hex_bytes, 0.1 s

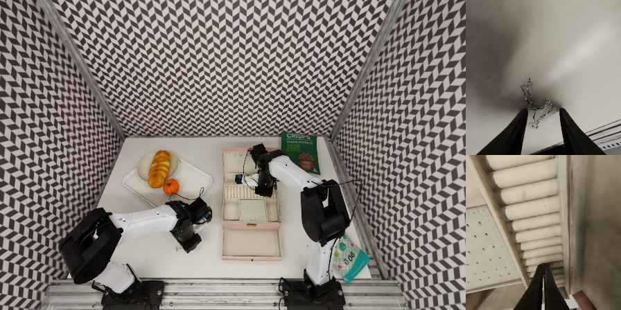R 114 810 455, -3 100 7, 18 -7 98, 0. L -178 877 271, -2 100 -2, 70 0 -72, 47. Camera 894, -1 78 63, 100 1 0

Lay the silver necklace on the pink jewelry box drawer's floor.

800800800800800800FFF7E17F67F98018168AF88D
